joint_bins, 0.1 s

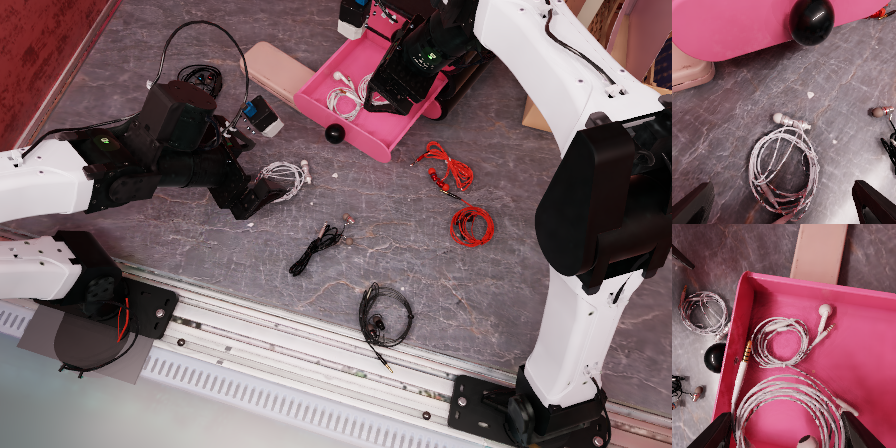R joints 32 117 108 -61 -22 -43, 364 -6 150, 7 48 -87, 98 -18 -2, 67. L joints -30 60 23 -8 9 8, 234 138 69, 52 -48 -71, -67 -74 1, 89. Camera -89 -65 704, 39 11 -92, 27 -96 0

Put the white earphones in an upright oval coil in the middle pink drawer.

128 128 128 128 128 128 139 128 136 125 140 129 129 255
